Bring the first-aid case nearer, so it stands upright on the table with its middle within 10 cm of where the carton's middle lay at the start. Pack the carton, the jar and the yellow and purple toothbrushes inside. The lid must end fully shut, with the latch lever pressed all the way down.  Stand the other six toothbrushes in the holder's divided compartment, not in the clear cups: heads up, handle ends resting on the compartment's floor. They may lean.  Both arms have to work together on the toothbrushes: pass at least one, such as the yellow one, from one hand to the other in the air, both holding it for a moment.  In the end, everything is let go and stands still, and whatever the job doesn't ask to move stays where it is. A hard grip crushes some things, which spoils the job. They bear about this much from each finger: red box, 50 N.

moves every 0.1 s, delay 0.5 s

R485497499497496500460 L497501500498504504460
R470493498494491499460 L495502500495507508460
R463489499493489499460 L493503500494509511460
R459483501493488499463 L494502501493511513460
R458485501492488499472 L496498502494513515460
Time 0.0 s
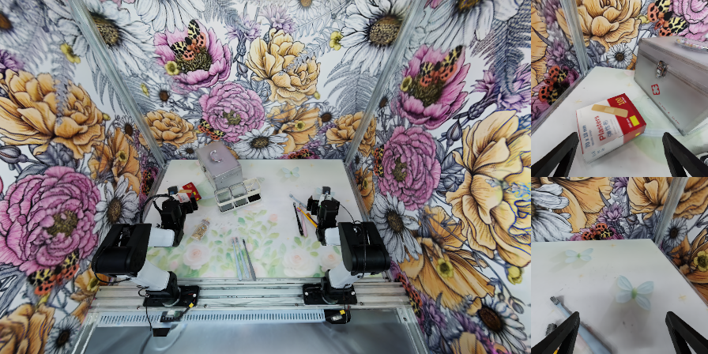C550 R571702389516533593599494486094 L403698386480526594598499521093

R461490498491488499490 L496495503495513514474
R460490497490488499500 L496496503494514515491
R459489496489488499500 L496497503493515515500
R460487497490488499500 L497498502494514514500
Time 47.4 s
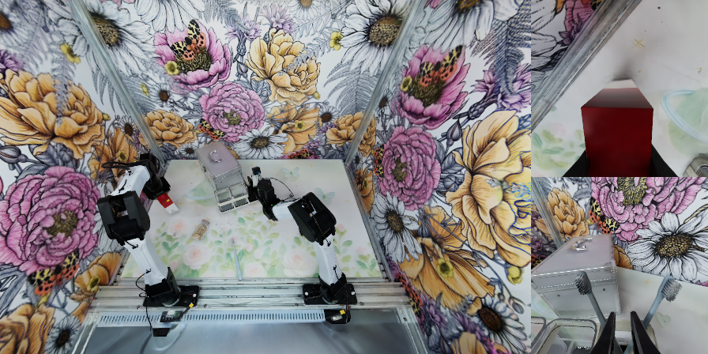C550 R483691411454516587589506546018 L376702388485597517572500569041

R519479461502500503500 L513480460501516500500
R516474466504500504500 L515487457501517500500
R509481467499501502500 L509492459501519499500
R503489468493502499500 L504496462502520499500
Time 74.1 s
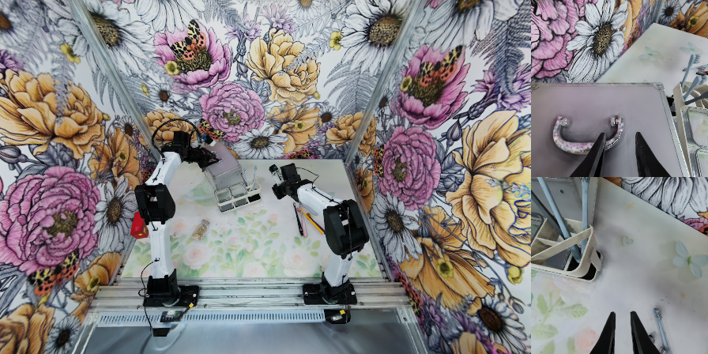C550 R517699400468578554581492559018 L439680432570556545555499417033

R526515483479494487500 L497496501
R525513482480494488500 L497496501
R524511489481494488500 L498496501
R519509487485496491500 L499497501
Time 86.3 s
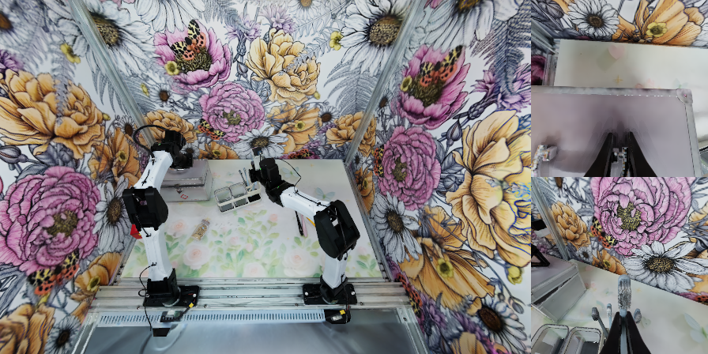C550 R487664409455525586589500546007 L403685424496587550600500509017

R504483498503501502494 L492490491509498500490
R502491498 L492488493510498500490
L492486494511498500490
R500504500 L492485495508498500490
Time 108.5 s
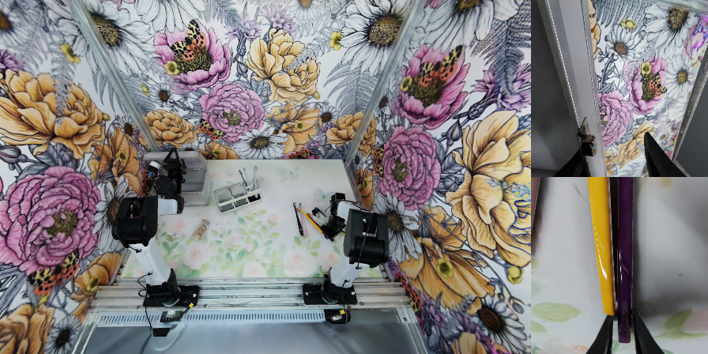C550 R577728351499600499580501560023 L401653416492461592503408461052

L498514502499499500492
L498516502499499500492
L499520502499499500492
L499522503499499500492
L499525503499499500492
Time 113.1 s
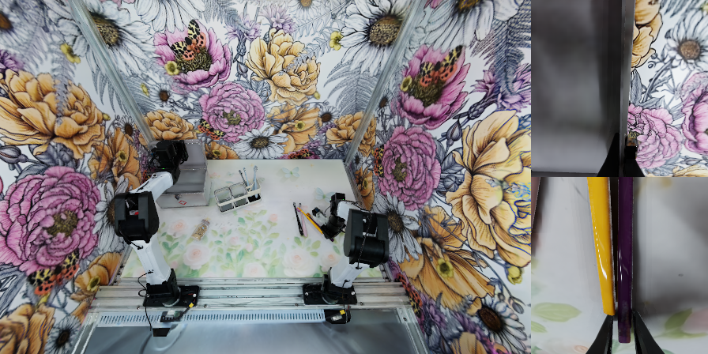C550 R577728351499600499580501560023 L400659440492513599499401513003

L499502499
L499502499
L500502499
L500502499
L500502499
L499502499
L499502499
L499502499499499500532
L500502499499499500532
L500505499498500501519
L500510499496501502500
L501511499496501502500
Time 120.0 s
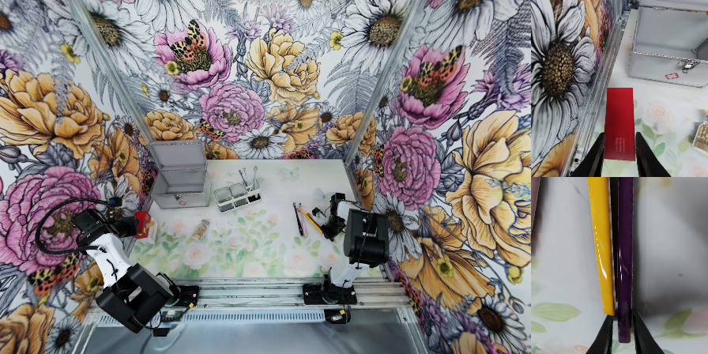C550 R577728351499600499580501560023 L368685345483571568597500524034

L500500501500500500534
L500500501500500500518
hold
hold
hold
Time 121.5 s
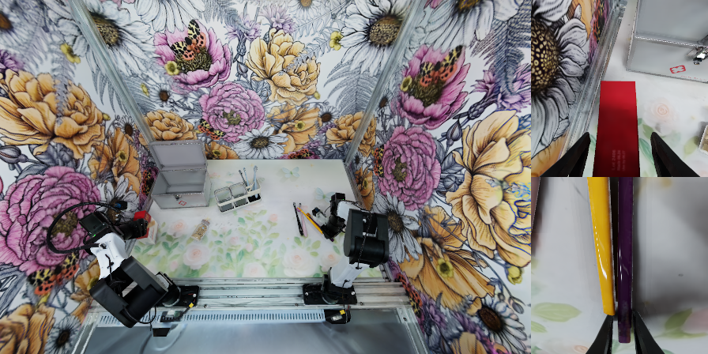C550 R577728351499600499580501560023 L369695346487573567597497523067

L496506505
L496506505
L496504505
L496501504
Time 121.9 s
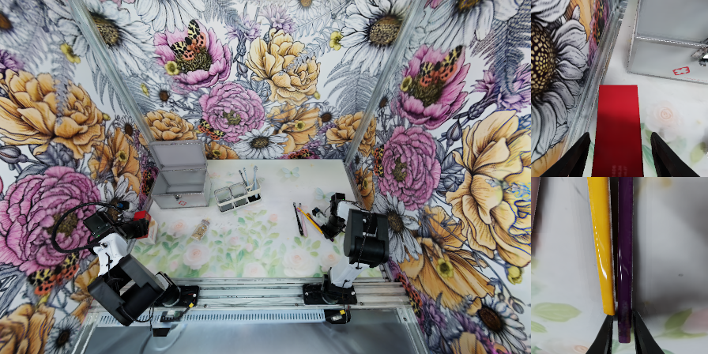C550 R577728351499600499580501560023 L368697348486572568597498522067

L496499503
L497498503
L497499502
L498499502
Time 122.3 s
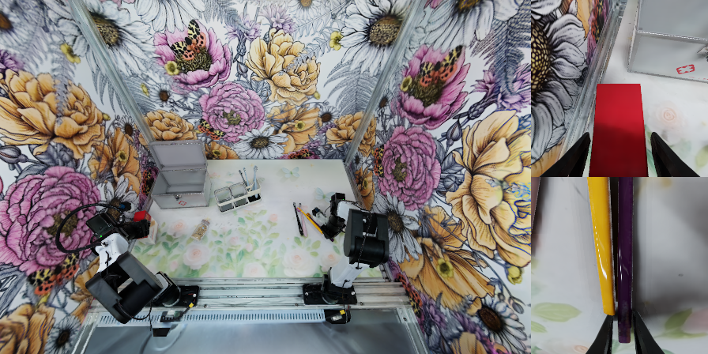C550 R577728351499600499580501560023 L368700349486572568597498522067

L498499501
hold
hold
hold
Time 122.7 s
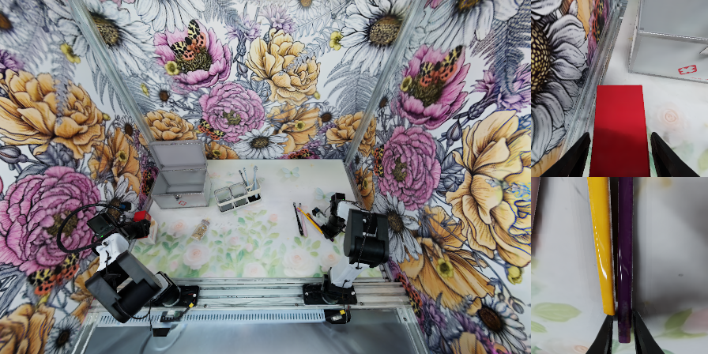C550 R577728351499600499580501560023 L367700349485572568597498522067

hold
hold
L500500500500500500495
L500500500500500500495
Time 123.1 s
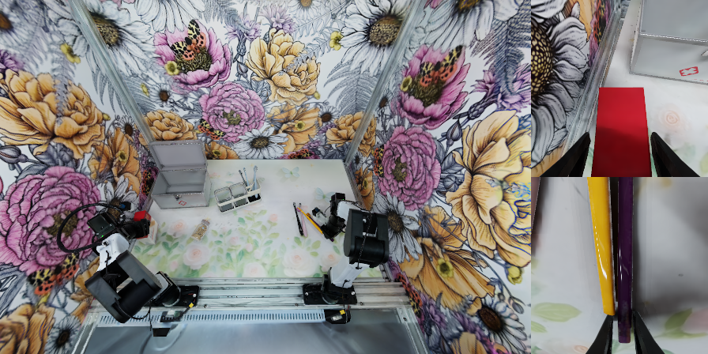C550 R577728351499600499580501560023 L367700350484571569597499523067

L500500500500500500493
L500500500500500500493
L500500500500500500493
L500500500500500500493
L500500500500500500493
L500500500500500500493
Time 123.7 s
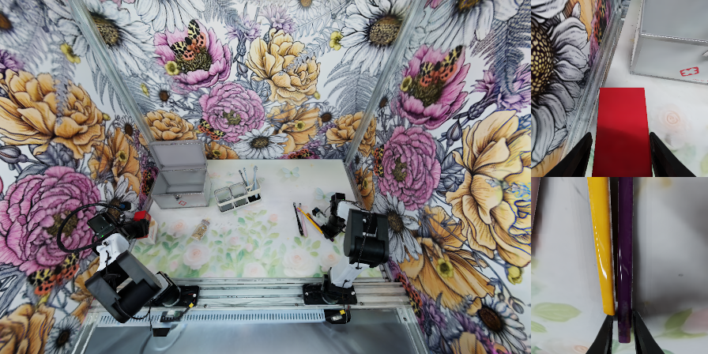C550 R577728351499600499580501560023 L367700350484571569597500523062

L500500500500500500493
L500500500500500500493
L500500500500500500493
L500500500500500500493
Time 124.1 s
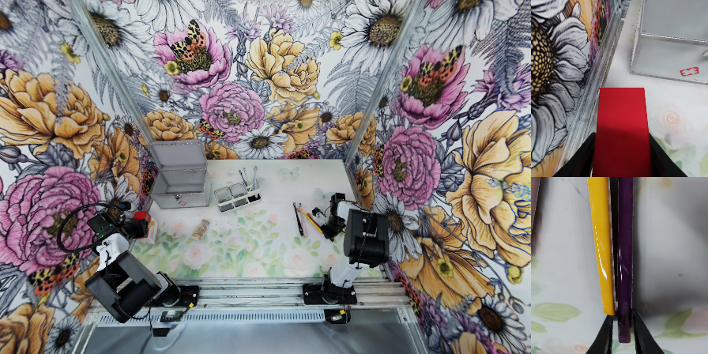C550 R577728351499600499580501560023 L367700350484571569597500523051

L500500500500500500493
L500500500500500500493
L500500500500500500495
L500500500500500500495
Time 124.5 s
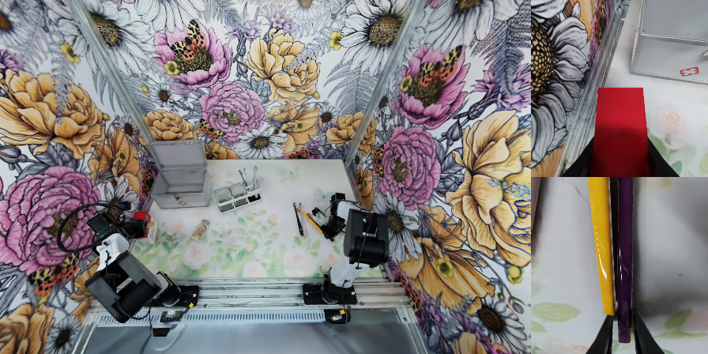C550 R577728351499600499580501560023 L367700350484571569597499523043

L500479500500500500506
L500458500
L500439500
L500425501
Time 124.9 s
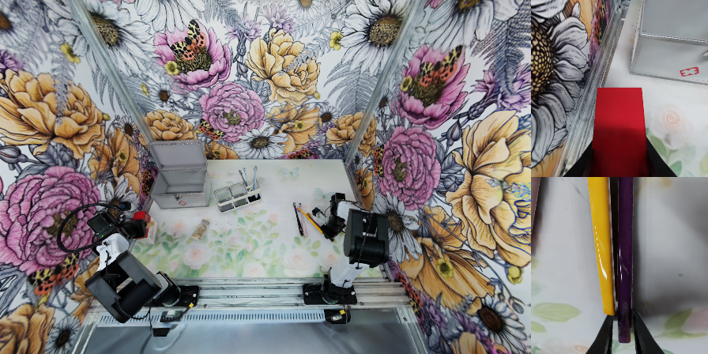C550 R577728351499600499580501560023 L367700350484571569597499523041

L503425499
L507431497
L511446507498501497500
L513458520498502497500
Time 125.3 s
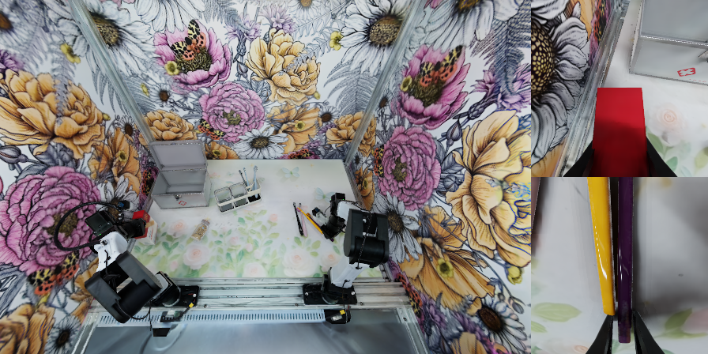C550 R577728351499600499580501560023 L367698350485572567597498524041

L513479532497503496500
L510490537497502496500
L504493527
L502490529501499500500
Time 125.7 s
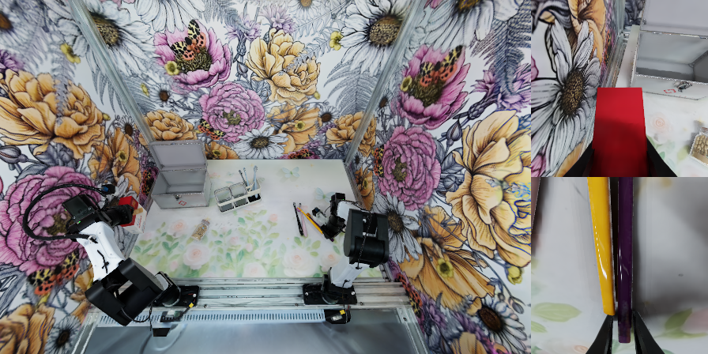C550 R577728351499600499580501560023 L365672352482569570597502523041

L501486534503500502500
L499483531504500503500
L500482537505501503500
L499482539505500503500
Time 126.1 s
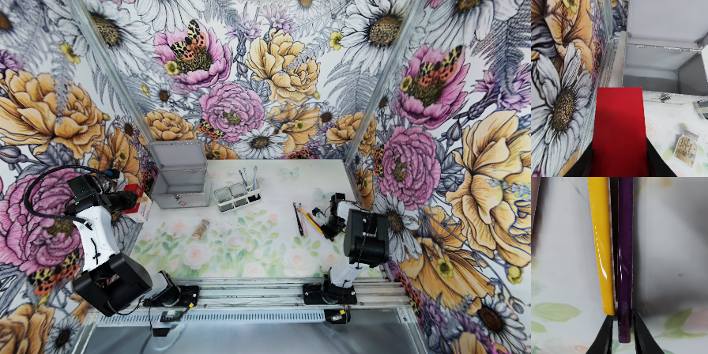C550 R577728351499600499580501560023 L369666362489572568598499517041

L498481535505500503500
L500482539506501503500
L500482540505501503500
L498481535505500503500
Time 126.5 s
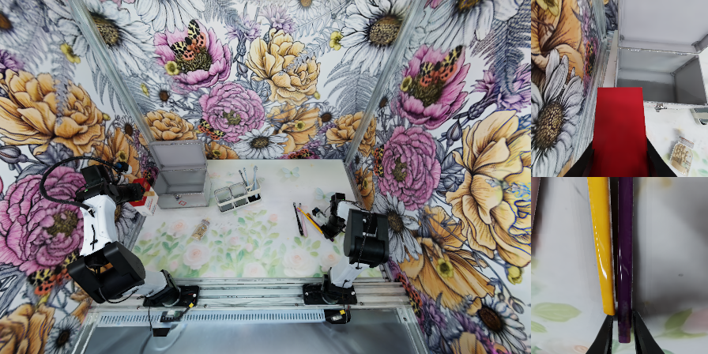C550 R577728351499600499580501560023 L372668371492575566599497515041

L500481539506501502500
L501483539505501502500
L500483534505501502500
L502484537505502502500
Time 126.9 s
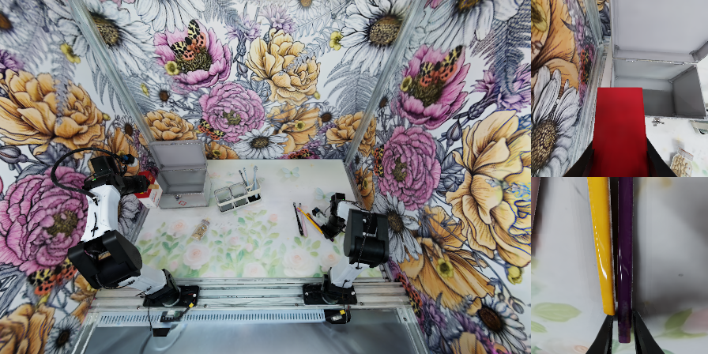C550 R577728351499600499580501560023 L373667381493575566599498513041

L503485539504502502500
L501483534504501502500
L501502521503500501500
L499520507
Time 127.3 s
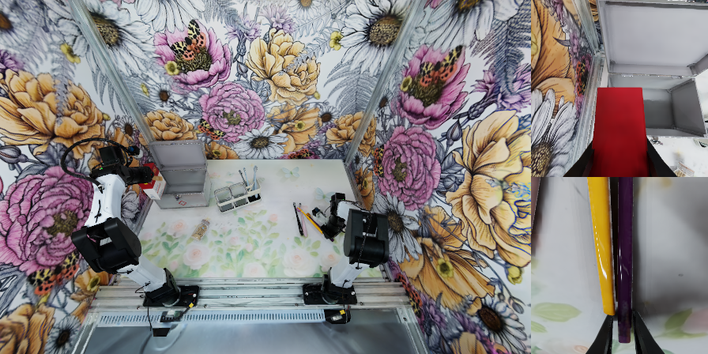C550 R577728351499600499580501560023 L374666393494574567599498511041

L497519503
L497520504504499502500
L495515509507499503500
L495508509508499503500
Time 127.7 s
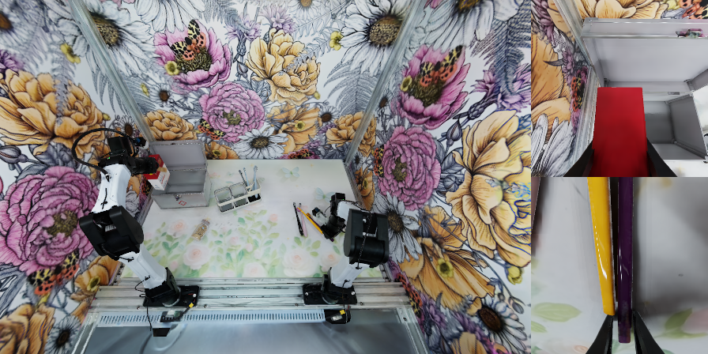C550 R577728351499600499580501560023 L375665404496573568600499507041

L495510509508499503500
L494509512509500503500
L495508511508500503500
L495508510507500503500
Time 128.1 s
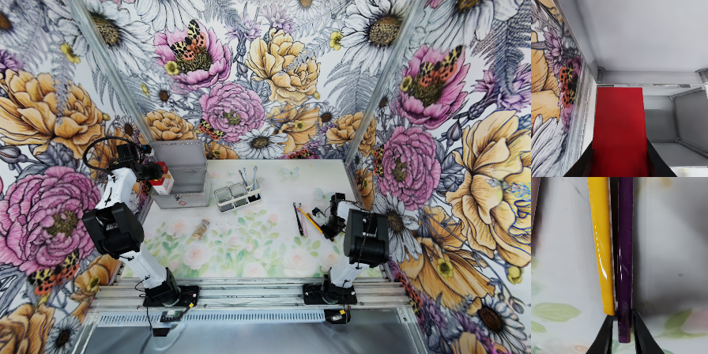C550 R577728351499600499580501560023 L376676404497576565600497508041

L495507511507500503500
L495510510506500502500
L496511509505500502500
L496506509504500502500
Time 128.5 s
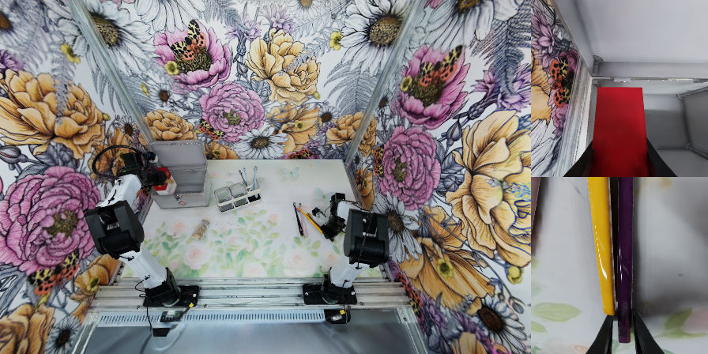C550 R577728351499600499580501560023 L376688404497576565600497508041

L496503508504500502500
L496501508504500502500
L497502507504500501500
L497505506503500501500
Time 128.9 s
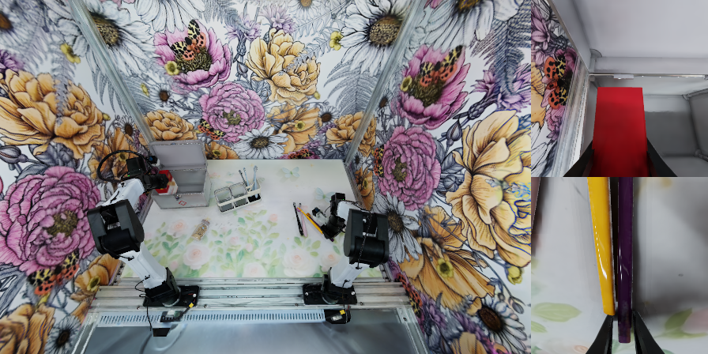C550 R577728351499600499580501560023 L376692404496574567600498508041

L497505506503500501500
L497505506503500501500
L497502506503500501500
L497499506503500501500
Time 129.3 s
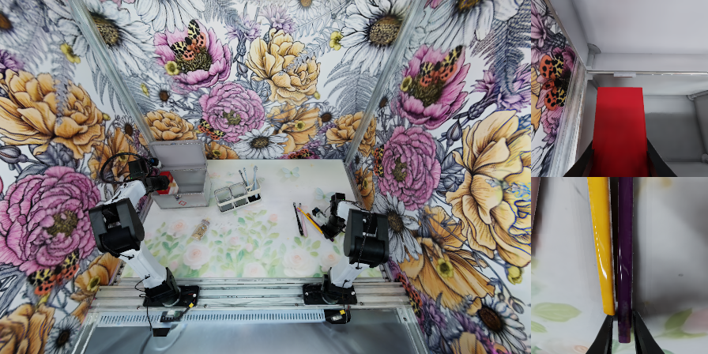C550 R577728351499600499580501560023 L375696405495573568600499508041

L498499505
L498499504
L498499504
L498499503
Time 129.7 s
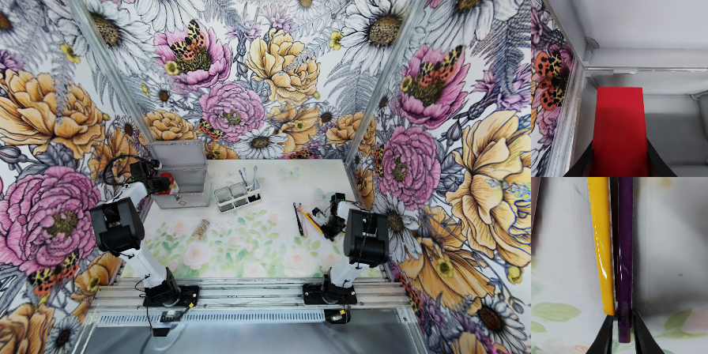C550 R577728351499600499580501560023 L375698405495573568600499508041

L499499502
hold
hold
hold
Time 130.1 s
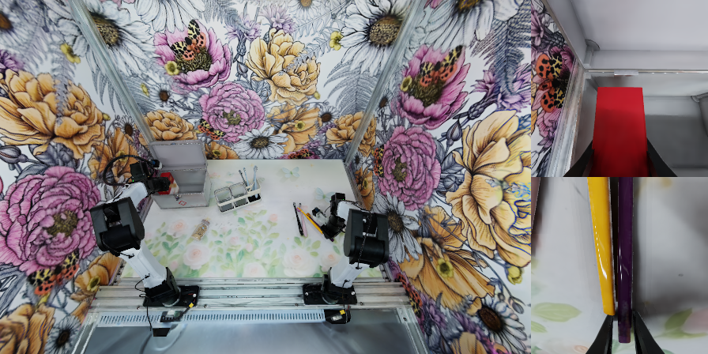C550 R577728351499600499580501560023 L375698406495572569600499508041

hold
R500500500500500500478 L500499500500500500519
R500500500500500500478 L500499500500500500519
R499500500500500500488 L500500499500500500512
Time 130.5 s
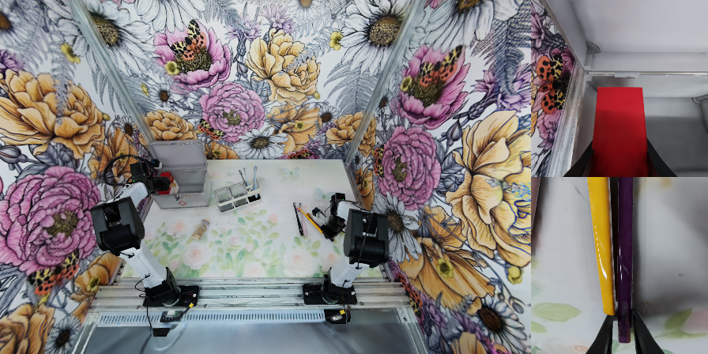C550 R577728351499600499580501560023 L375698406495572570600499508041

R499500500500500500488
R499500500500500500488
L501501498
R499485500 L501501498
R499470500 L501501498
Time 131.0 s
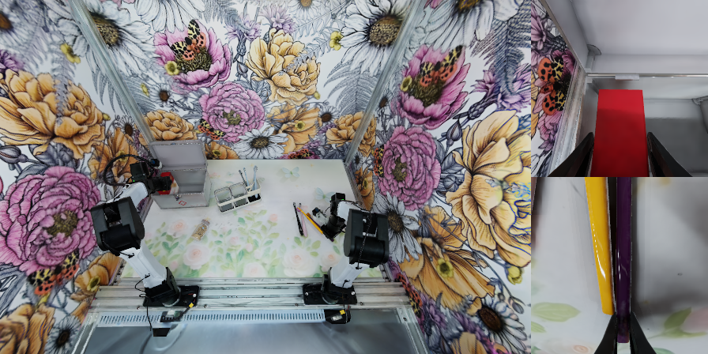C550 R578728351500600499580501560013 L375698407494571570600500508058

R499457501 L501501498
R490442510506500504490 L501490495
R479434516510501507490 L501478491
R466443514511501512490 L501470490
R456455512511501515490 L501461491
R454465511510502517490 L499456494503500501500
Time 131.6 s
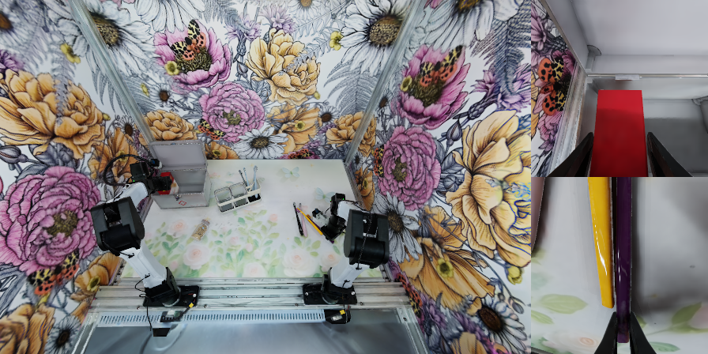C550 R577727348499600495580504560013 L375698407494571570600500508059

R453467514512503518490 L499460483503500501500
R453465518514503518490 L500466470
R452463521516503518490 L500471460
R451462522516503519490 L505478456
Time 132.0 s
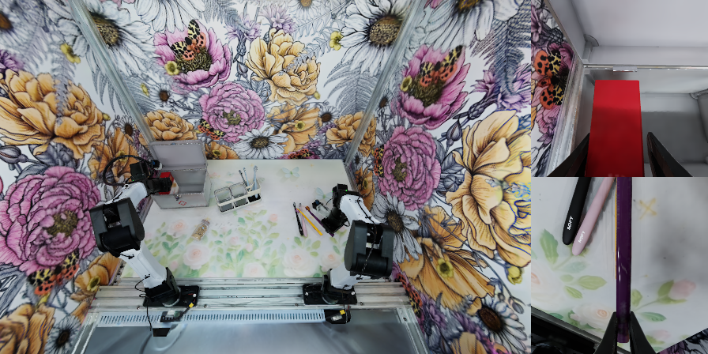C550 R573712350495600499580504560013 L376698404496574568600498508059

R451462523516504519490 L510484457499503501500
R451461525517504520490 L514488458498504501500
R450460525518504520490 L520491461497506501500
R449459526518504521490 L525493464496507501500
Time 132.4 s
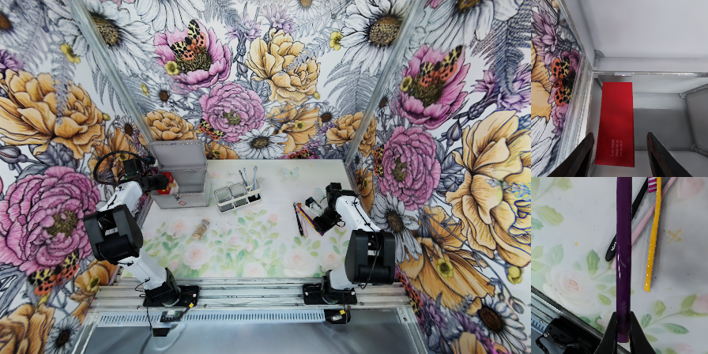C550 R559706349480598502579515559013 L376688399495572569600499509059

R450459524518503521490 L529496466495508501500
R449460523517503521490 L534500468493509501500
R449460522517503521490 L538502469493510501500
R449459521517503522490 L538503470492509501500
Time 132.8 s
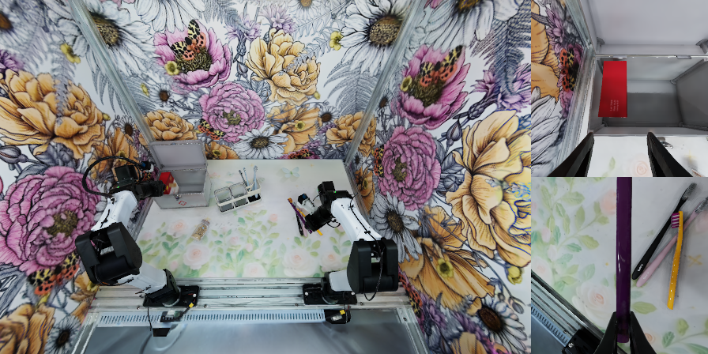C550 R546700349466594508578523559013 L379683386495572569600499508059

R449457522517503522490 L536507471492508502500
R448455522518503523490 L534510472492508502500
R448453523518503523490 L533513472492507502500
R448451522519503524490 L531516474492506502500
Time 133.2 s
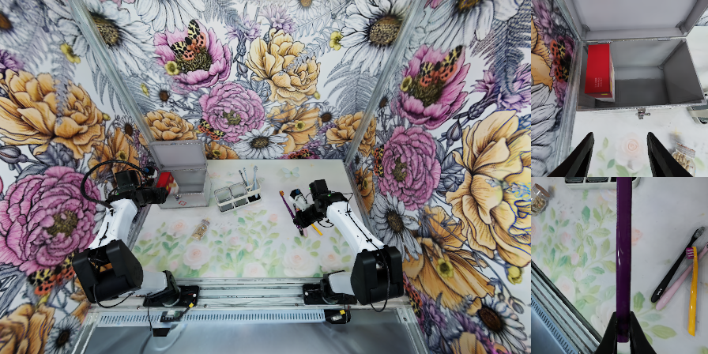C550 R533694352453587517575529559013 L388682377499575567600500501059

R448448523519503524490 L531518476493506502500
R448446522519503524490 L530519479493505502500
R448445524519503524490 L529521481494504502500
R448446525519503523490 L528521484494504502500
